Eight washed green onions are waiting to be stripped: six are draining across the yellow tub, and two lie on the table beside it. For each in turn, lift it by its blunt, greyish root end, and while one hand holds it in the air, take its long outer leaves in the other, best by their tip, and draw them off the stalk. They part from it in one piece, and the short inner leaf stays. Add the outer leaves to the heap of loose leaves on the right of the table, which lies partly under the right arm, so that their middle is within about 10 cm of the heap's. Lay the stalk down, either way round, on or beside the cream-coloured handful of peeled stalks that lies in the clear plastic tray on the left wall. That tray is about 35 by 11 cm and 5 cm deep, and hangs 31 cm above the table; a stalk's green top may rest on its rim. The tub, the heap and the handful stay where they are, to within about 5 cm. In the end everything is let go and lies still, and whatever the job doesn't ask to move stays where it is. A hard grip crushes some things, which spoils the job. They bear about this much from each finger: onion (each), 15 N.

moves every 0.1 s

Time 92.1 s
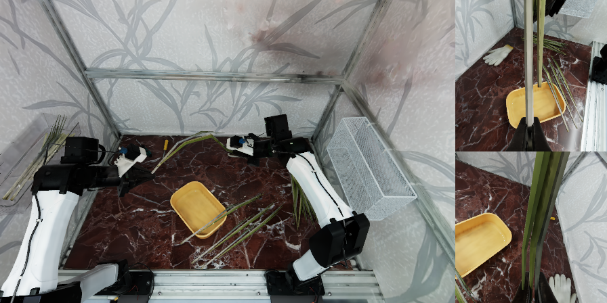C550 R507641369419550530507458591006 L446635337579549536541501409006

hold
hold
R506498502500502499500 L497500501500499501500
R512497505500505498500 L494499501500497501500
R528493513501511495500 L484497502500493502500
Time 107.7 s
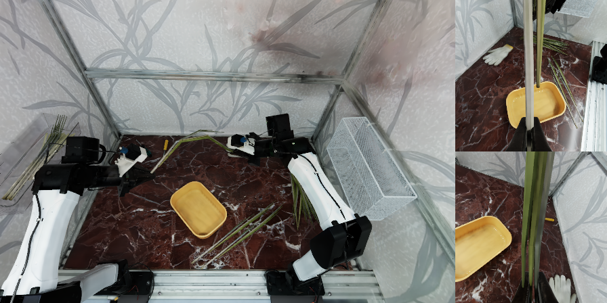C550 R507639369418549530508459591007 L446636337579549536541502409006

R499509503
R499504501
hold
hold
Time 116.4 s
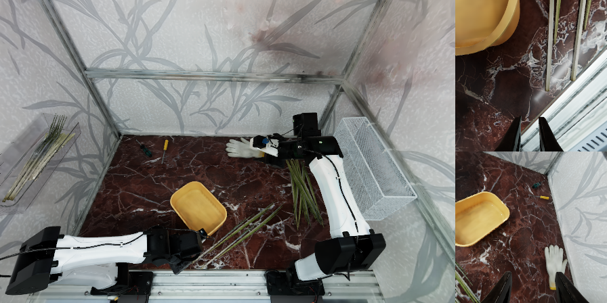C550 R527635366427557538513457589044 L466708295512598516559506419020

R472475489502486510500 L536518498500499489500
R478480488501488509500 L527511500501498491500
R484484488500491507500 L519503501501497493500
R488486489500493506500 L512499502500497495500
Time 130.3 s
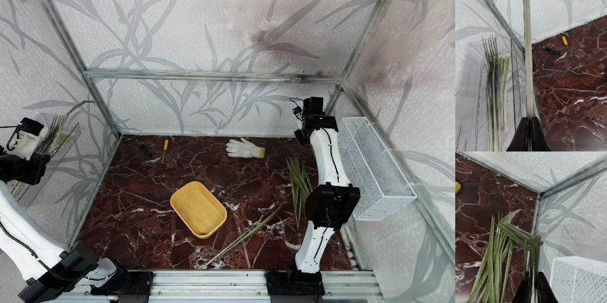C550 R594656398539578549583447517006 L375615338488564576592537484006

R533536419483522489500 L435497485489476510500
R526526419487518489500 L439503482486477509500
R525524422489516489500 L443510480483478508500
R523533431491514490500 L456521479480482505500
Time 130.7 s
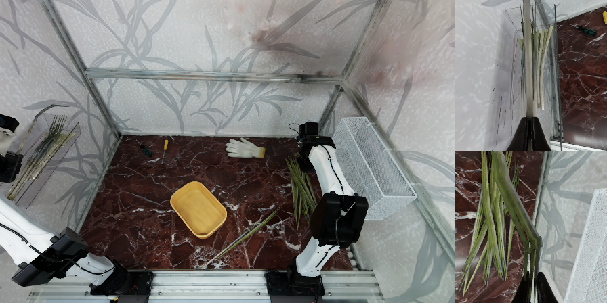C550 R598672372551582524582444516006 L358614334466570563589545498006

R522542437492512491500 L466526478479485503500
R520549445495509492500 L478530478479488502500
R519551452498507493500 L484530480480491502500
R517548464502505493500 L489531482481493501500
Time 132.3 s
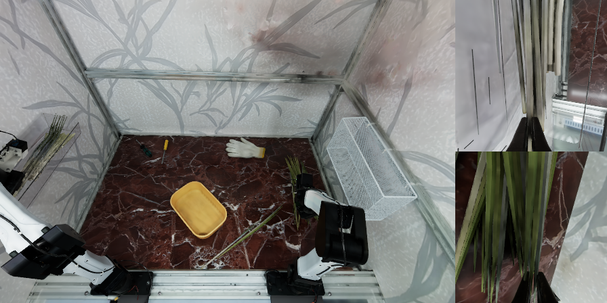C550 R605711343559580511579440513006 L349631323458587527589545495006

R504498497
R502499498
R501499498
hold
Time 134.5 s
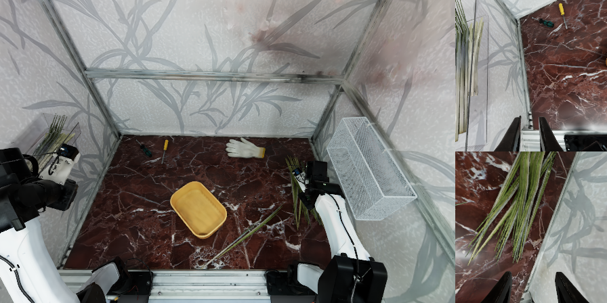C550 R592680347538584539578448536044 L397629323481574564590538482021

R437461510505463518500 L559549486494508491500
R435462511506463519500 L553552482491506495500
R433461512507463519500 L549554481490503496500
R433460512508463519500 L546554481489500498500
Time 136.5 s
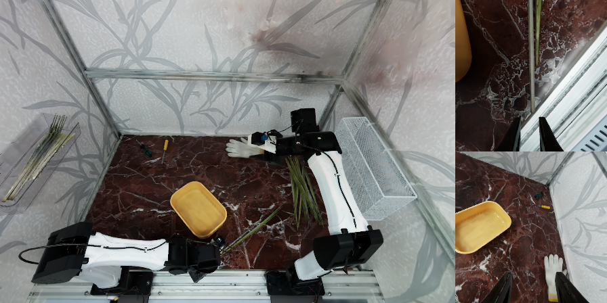C550 R524632365423554534509457590044 L483710291522596517557501418021

R486490492501492506500 L503509498
R488491493501493505500 L499508499499498502500
R488491494501493505500 L496508499498499504500
R488491494501494505500 L494508499498499504500
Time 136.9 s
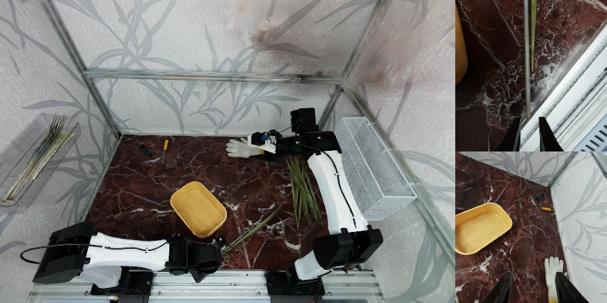C550 R523631365422553533508457590044 L485710290524596517558500418021

R488492495501494505500 L494508499498499505500
R490494495500495505500 L494507499499499504500
R494495498501497503500 L495504500499499503500
R497496500 L496501500
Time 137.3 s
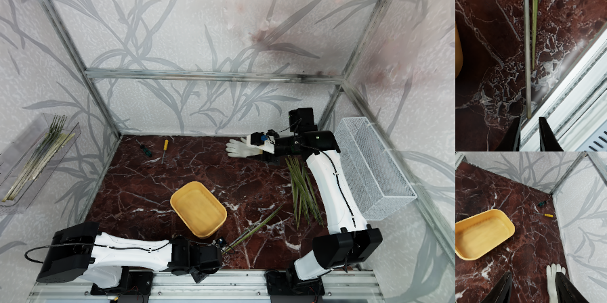C550 R521630363419550529506457590044 L484712290521596516558500418021

R499497501 L497501500
R500498501
R500500501
hold
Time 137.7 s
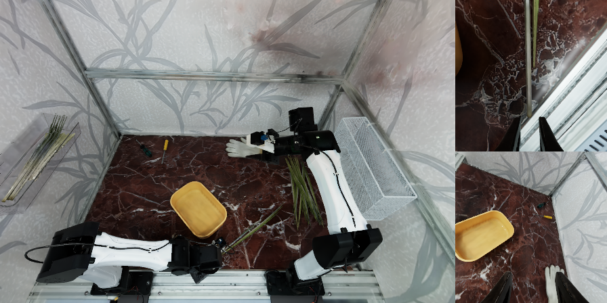C550 R520629363418550529506456590044 L483712290521597515558501419021

hold
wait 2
L501502501
L501504501
L502507502
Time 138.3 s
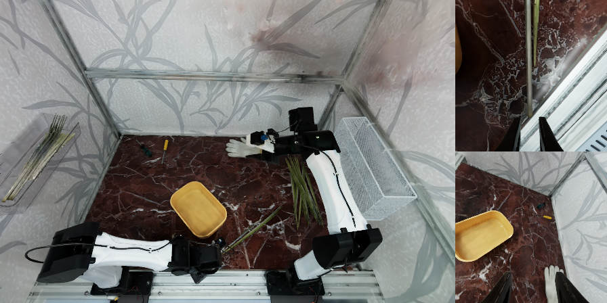C550 R520629363418549529506456590044 L483713290520597515558501419021

L503509502
L505509503
L506508504
L507508504
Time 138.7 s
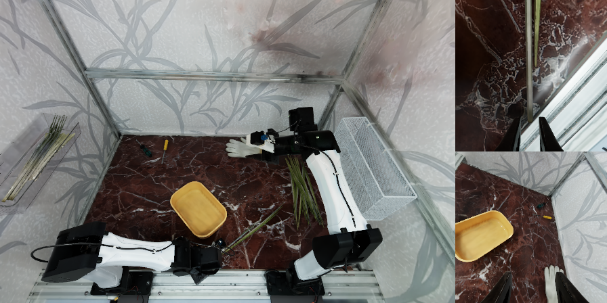C550 R520629363418549529506456590044 L483716290519597515558501419021

L507508505
L506508505
L506508505
L506508505
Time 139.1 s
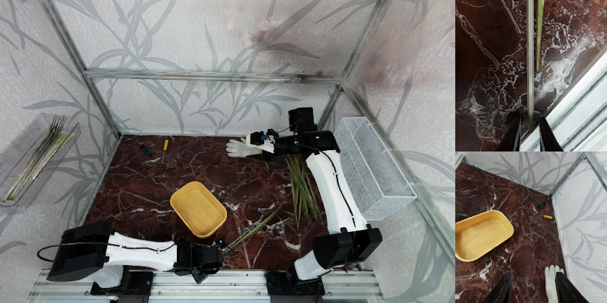C550 R520630364418550529506456590044 L483719290519597515559501419021

L507508505
L507508505
L507508505
L506508505
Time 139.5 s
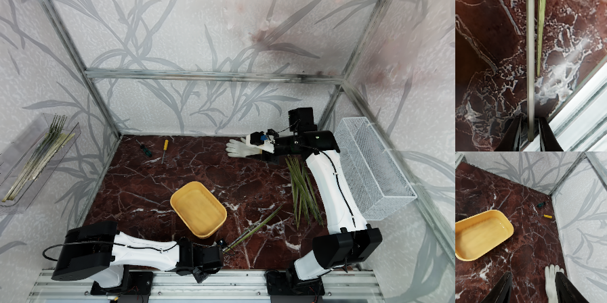C550 R520630364419550530506456590044 L484721291519597515559501419021

L500500500500500500500
hold
hold
hold
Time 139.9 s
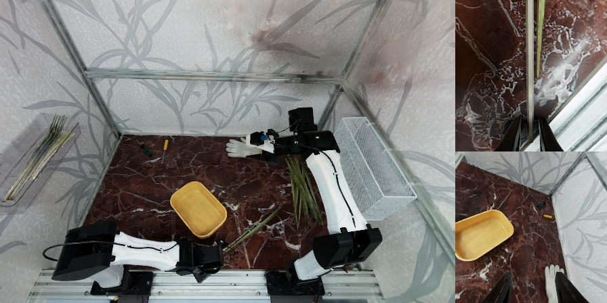C550 R520630364419550530506456590044 L484720291519597515559501419021

L500500500500500500486
L500500500500500500486
L500500500500500500494
hold
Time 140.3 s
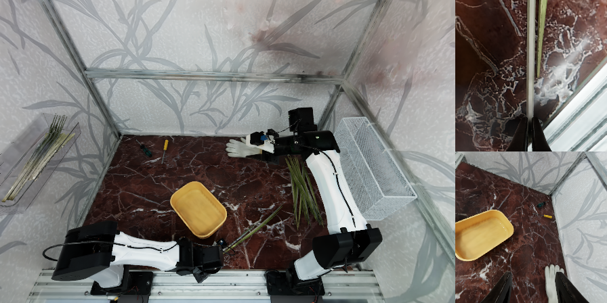C550 R520630364419550530506456590044 L484721291519597515559501419006

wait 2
L500494500500501499500
L500488500501501498500
L501470502503503494500
L503453504506505491500
L505431506509507487500
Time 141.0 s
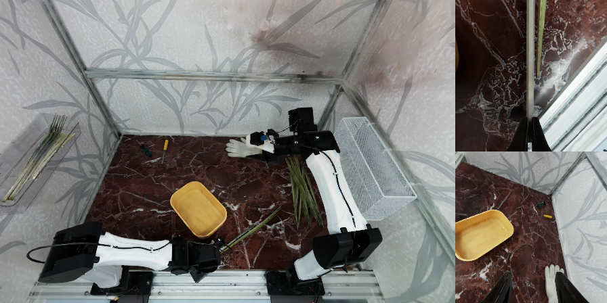C550 R520630364419550530506456590044 L483713291524596516558499418006

L505419508511508485500
L502410514513509484500
L497407518514509483500
L485412526515508485500
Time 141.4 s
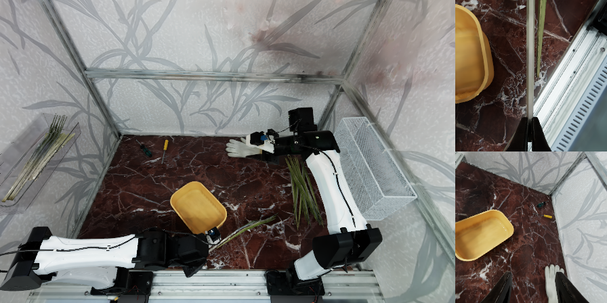C550 R520630364419550530506456590044 L483687293543588522551496414006

L476417533515507485500
L466425540515507486500
L462429541513508485500
L459435542513510485500
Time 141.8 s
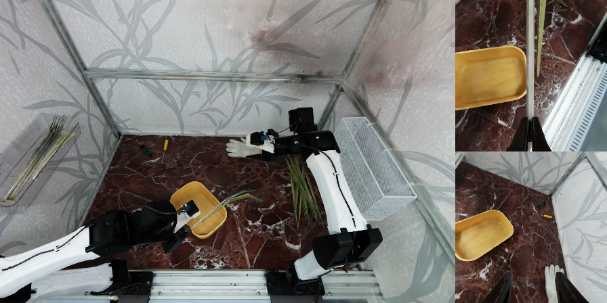C550 R520630364419550530506456590044 L470665309555577533554498416006

L459438540513512485500
L461440537513515485500
L465439534513518484500
L472441528514521484500
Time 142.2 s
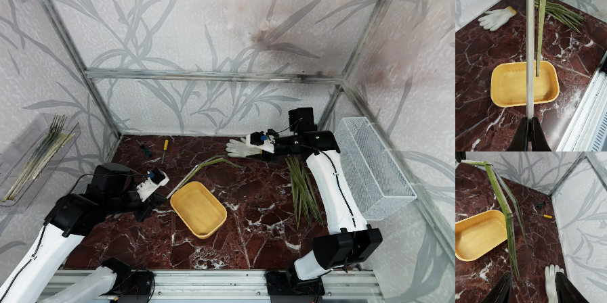C550 R520630364419550530506456590044 L452650327561567542558498418006

L479444523514522484500
L487453514514521486500
L491458510513518487500
L497464502513515490500
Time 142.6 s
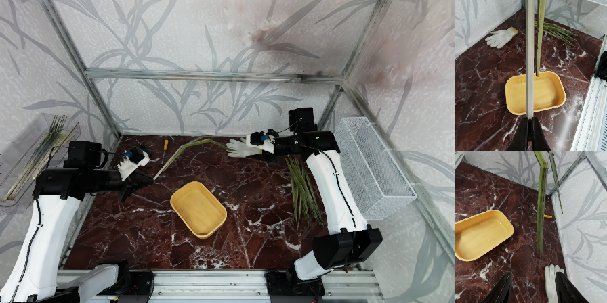C550 R520630364419550530506456590044 L443640336572558539550496413006

L500470500512512492500
L504478497509510494500
L504482496508507495500
L505484497507505496500
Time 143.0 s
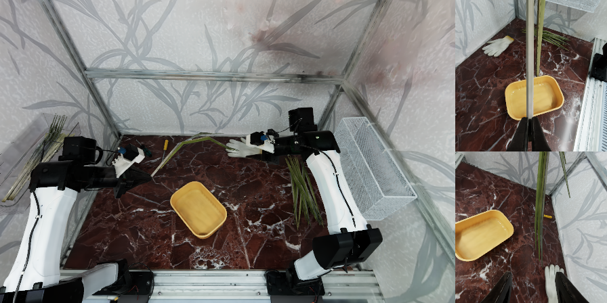C550 R520630364419550530506456590044 L442638336577554536544497410006

L504485498507504497500
L503485499507503497500
L503485499507503498500
L502487500506502498500
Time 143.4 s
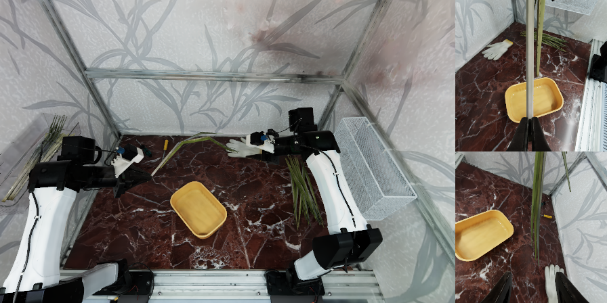C550 R520630364419550530506456590044 L443636336578551536542499409006

L502491500505502499500
L501495500
L500497500
hold
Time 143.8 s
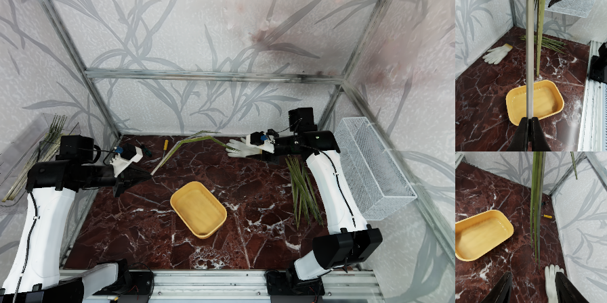C550 R520630364419550530506456590044 L443634336579549536540501409006

hold
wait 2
R496503502
R492506504
R482514509499500501500
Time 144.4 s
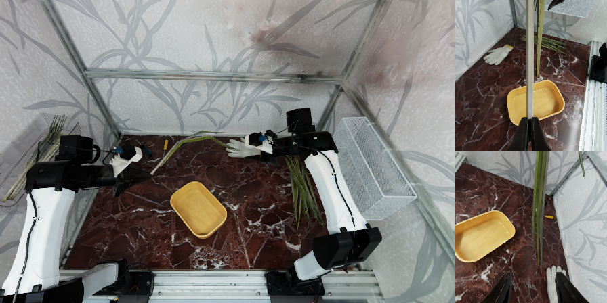C550 R519631363418550528505458590044 L443634336579549536540502409006

R474519515
R472521518
R473519522502503500500
R481514522502504500500
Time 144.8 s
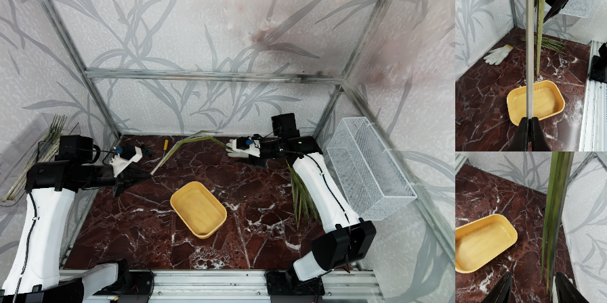C550 R510637365417550526504459591044 L443634336579549536540502409006

R487512521502504500500
R494510518501504500500
R497508515
R498507512500502499463
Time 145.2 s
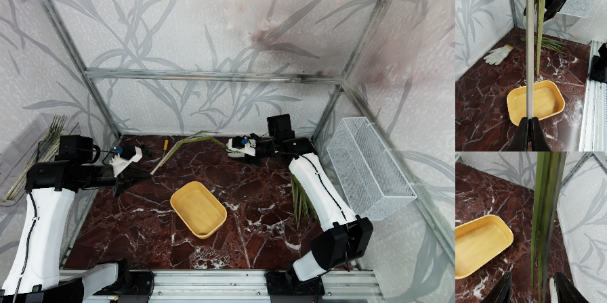C550 R508638367418549529506458590035 L443634336579549536540502409006

R498507511500501499463
R498507510500501499481
R499506509
R499504508
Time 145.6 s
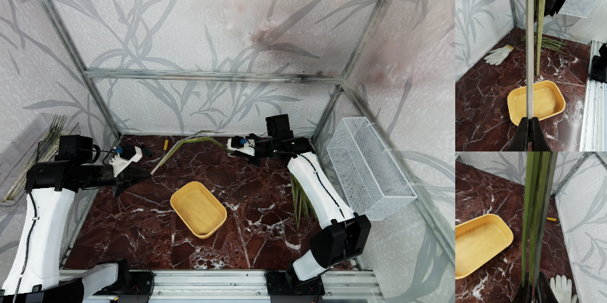C550 R507640368418550528506459591006 L443634336579549536541502409006

R500501506
R500499504
R500498502
R500497501
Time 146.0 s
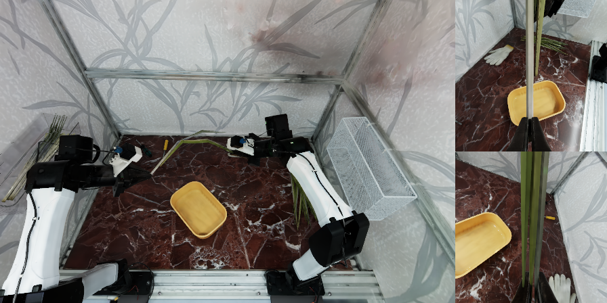C550 R507641370419550529507458590006 L443634336579549536541502409006

R500498500
R500498499
R500498499
R500498499
hold
R500498499
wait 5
R505499502500502499500 L497500500500498500500
R511497504500504498500 L494499501500497501500
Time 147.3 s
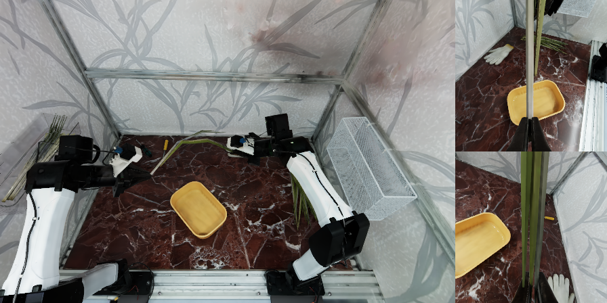C550 R507640370419550530507457590006 L443634336579549537541502409006

R527494512501510495500 L486496502500493502500
R540493519501516492500 L479494503501490503500
R561493529501524488500 L468491504502485505500
R574494534501530486500 L462490504502482506500
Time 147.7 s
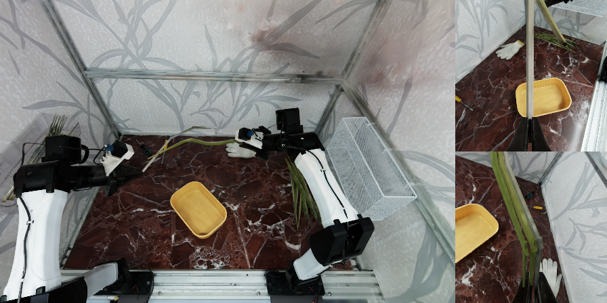C550 R519634376427553544518453586006 L436631337572551547553504415006

R582501537498535485500 L453487504502478508500
R585508538496539485500 L448487504502476509500
R585517539493542487500 L444487504501475510500
R587521540492544488500 L442489504501474510500
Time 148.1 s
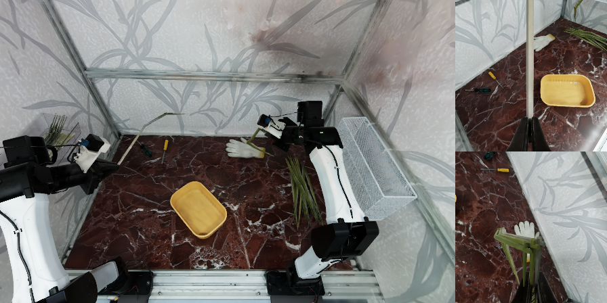C550 R544633387455561566543450575006 L419625338550554567574514434006

R589521541492546489500 L441490504499474510500
R590519540493547490500 L439492505498474510500
R591518538493547490500 L437492504497474510500
R592518534494548490500 L436493502496474510500
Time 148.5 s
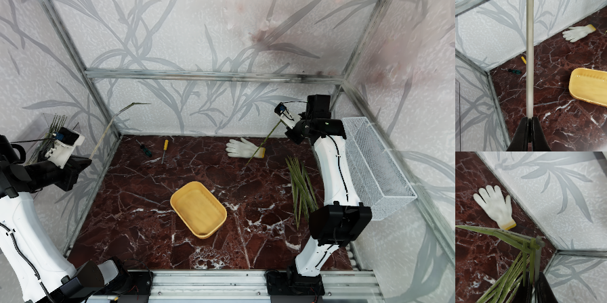C550 R569638400492567573567449554006 L401620339523558578587524457006

R591526517491546488500 L435493499495474510500
R589535499488545487500 L435494497494474510500
R574545469484537486500 L434495494492475510500
R560549449483530486500 L434496491490475510500
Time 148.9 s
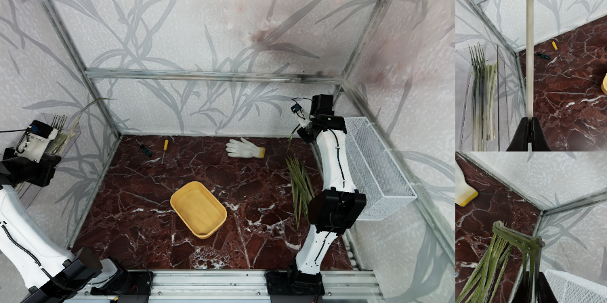C550 R592649400527575560578447532006 L382616338495562578592534479006

R546553432482523486500 L433496488489475510500
R539542427485518486500 L433498486488475510500
R537532431489515486500 L439505483485477509500
R536533435491514486500 L445512481483478508500
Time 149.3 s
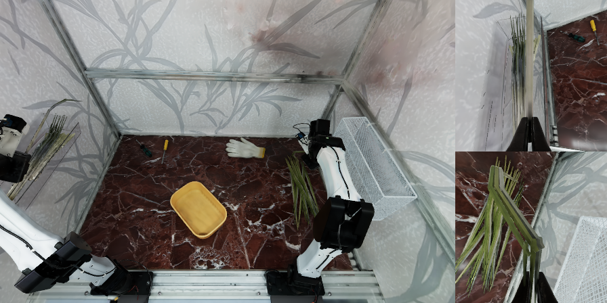C550 R601668377542583537578446532006 L363613335470568567590543496006

R533544440491512487500 L457522480480482505500
R530552443491510488500 L467527479479485504500
R528557450493507489500 L476529481480489502500
R527557455496505490500 L482530483481492502500
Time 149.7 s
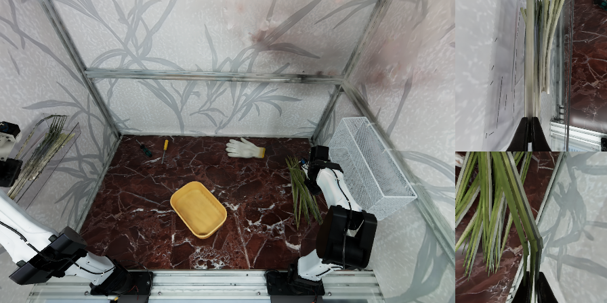C550 R607688357550584521577445532006 L355619329459577549589546501006

R524553465499503491500 L487533485481494500500
R521548473501501492500 L489533487482495500500
R518537484503500493500 L493526489485497501500
R516530488504500493500 L494521490487498502500
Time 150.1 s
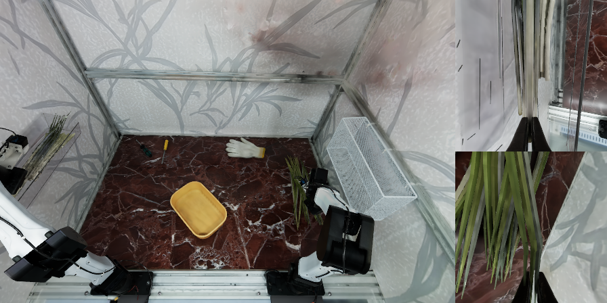C550 R611706347553583518577444532006 L353629325459585533590544498006

R514520493504499494500 L495513492490498503500
R511515494502499495500 L496508495493499503500
R508509495500499496500 L497505498496500502500
R506507496499499497500 L498504499497500502500
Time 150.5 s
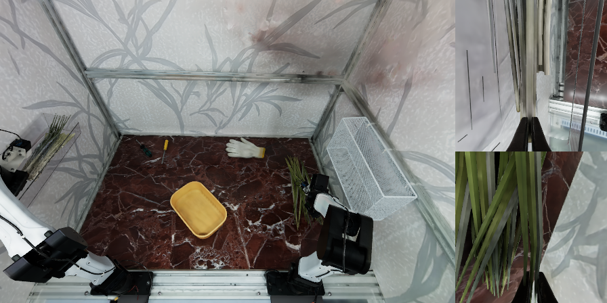C550 R613709347555580522575440529006 L352631323458586528589545496006

R504506493497500497500 L498503500
R503508491496500498500 L498503501
R503508489496500498500 L499503501
R503507489496500498500 L499503502
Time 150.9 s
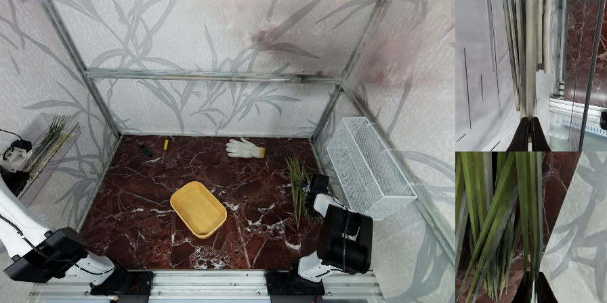C550 R613710347556580523574440530006 L352631323458587526589545496006

R503506490496501498500 L498502502
R503503494497501498500 L498500502
R502501497 L498499502
R501500498
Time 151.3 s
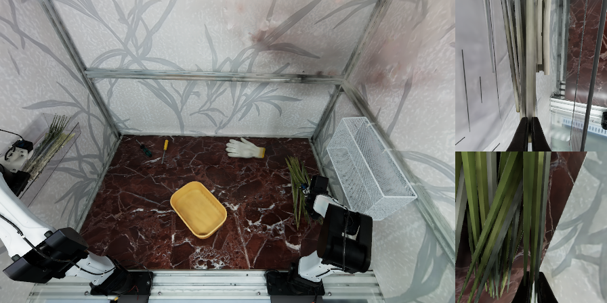C550 R613711345557580520573440531006 L352632323457586526589546495006

hold
hold
hold
hold
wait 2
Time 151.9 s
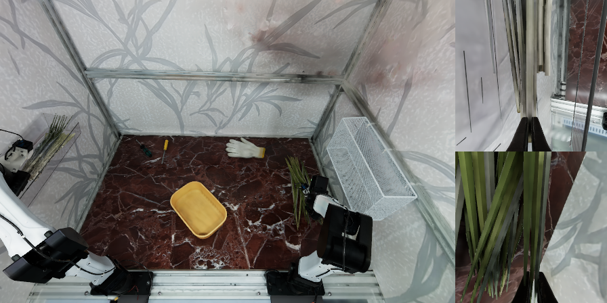C550 R614711345557579520573439531006 L352632324457586526589546495006

R498496500500500501539 L503495500502501500516
R497492501500500501539 L505490501505502501516
R493480503500500501521 L513475502511504503509
R490467507 L520460504517507506500
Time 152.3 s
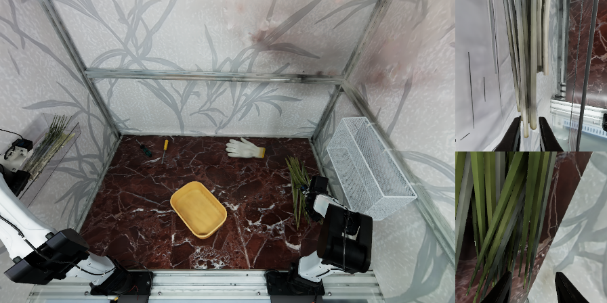C550 R613710344556581517574441533044 L353629324456584530588548495021

R487448512503501500500 L541458507524509502500
R483438514504500499500 L560464509527511497500
R481440510 L568481511525511490500
R481447503 L568497515521510485500
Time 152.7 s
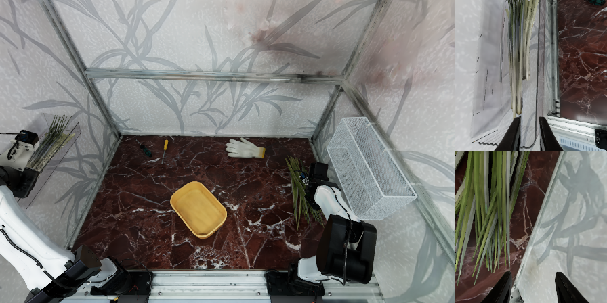C550 R609693350557579522572439531044 L371618323459573554586550497021

R484458498498502501500 L554506516516507483500
R486464497498503501500 L542508516513504484500
R490473496 L527504513511501487500
R492478497 L518501510509500490500
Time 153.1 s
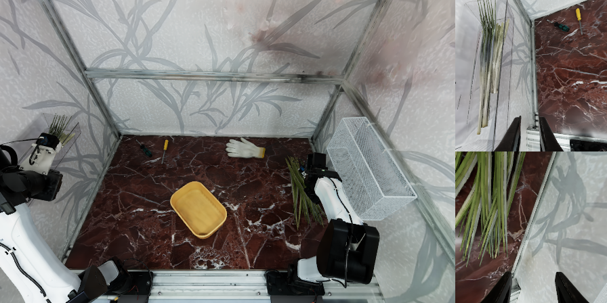C550 R605684351557580519573440532044 L385620326472571565592540496021

R495486496 L508498508506499493500
R496488498 L503498508504499495500
R497489501 L501500507503499496500
R497488503503500500500 L500500507502500497500
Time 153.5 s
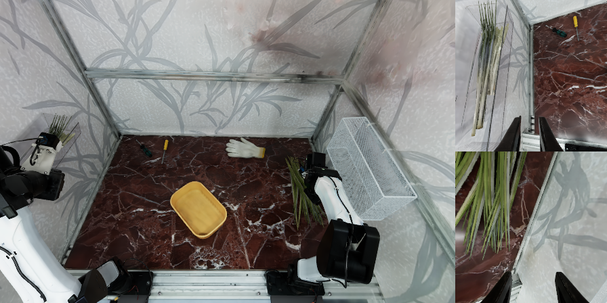C550 R605684349557580517574441533044 L387620326473570567593538498021

R497488504504500500500 L500500506502500497500
R497488504504500500500 L500500506501500497500
R498489504504500500500 L500500505
R499492502 L500501504
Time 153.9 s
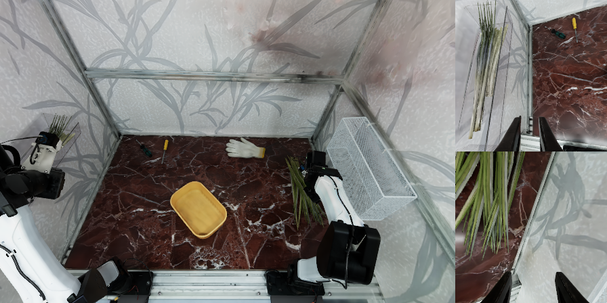C550 R605682350557580519574440531044 L387620327474570567593536498021

R499496501 L500499502
hold
hold
hold
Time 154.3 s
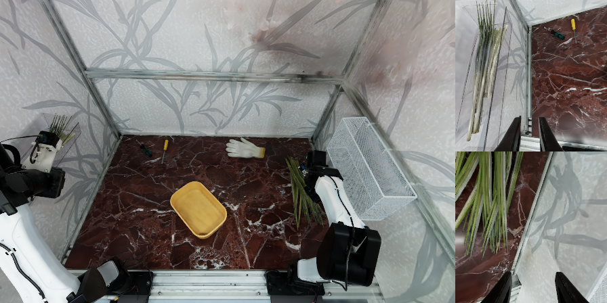C550 R604681350557580519574440531044 L387620328475570567594535498021

hold
hold
hold
hold
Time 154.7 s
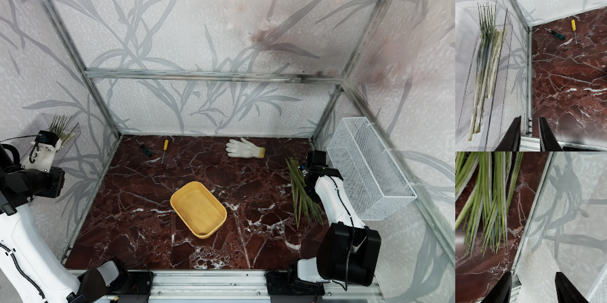C550 R604681350557580519574440531044 L387620328475569567594535498021

hold
hold
hold
hold
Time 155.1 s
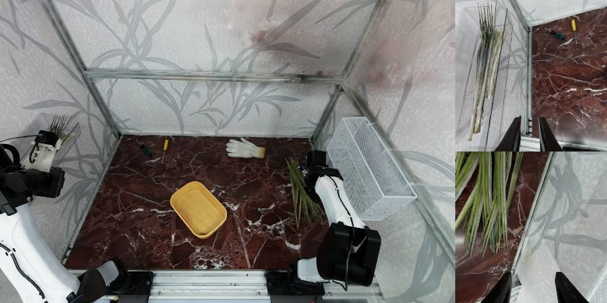C550 R604681350557580519574440531044 L387620328475569567594535498021

hold
hold
hold
hold
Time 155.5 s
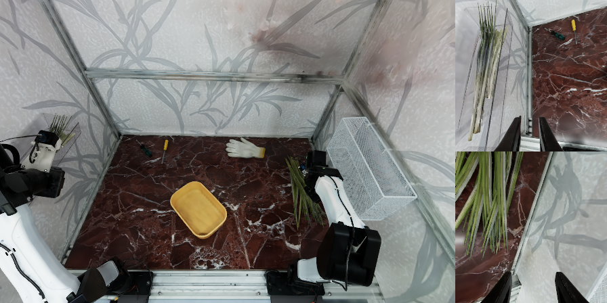C550 R604681350557580519574440531044 L387620328475569567594535498021

done
